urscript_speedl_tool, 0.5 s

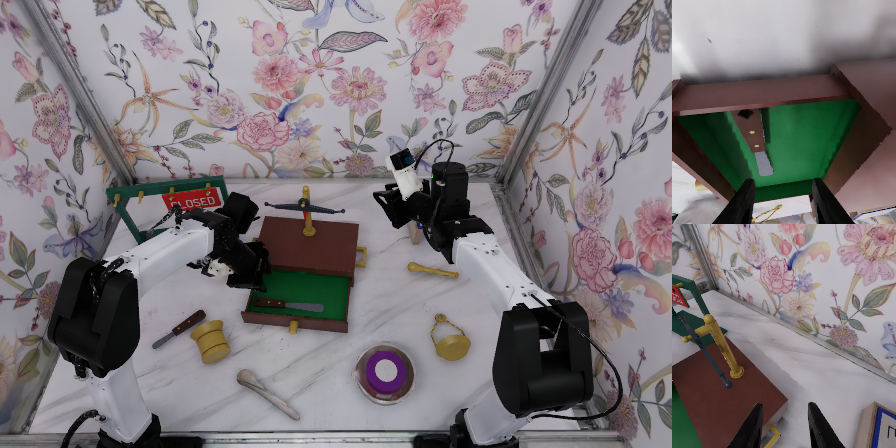R 102 612 601, -58 36 73, 79 0 62, 32. L -164 781 486, 34 94 9, 10 -13 99, 41. Camera 865, 0 77 64, 100 0 0

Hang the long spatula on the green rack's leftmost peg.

speedl(in_tool([0.000, 0.000, 0.000, 0.00, 0.00, 0.00]), a=5) # right
rq_move(168) # right
speedl(in_tool([-0.001, 0.002, 0.001, -0.01, 0.00, 0.00]), a=5) # left
rq_move(141) # left
